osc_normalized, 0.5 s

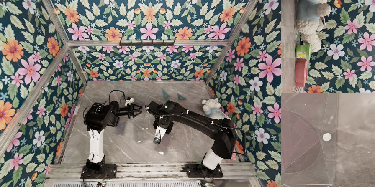R 198 -66 145, 0 -1 -100, 45 89 -1, 44. L 356 62 127, 11 -99 -1, 4 -1 100, 51. Camera -117 62 902, 62 0 -78, -1 -100 -1

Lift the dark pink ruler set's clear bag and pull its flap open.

[-0.011, -0.012, -0.402, -0.001, 0.004, -0.020, 0.05, 0.000, 0.000, 0.000, 0.000, 0.000, 0.000, -0.10]
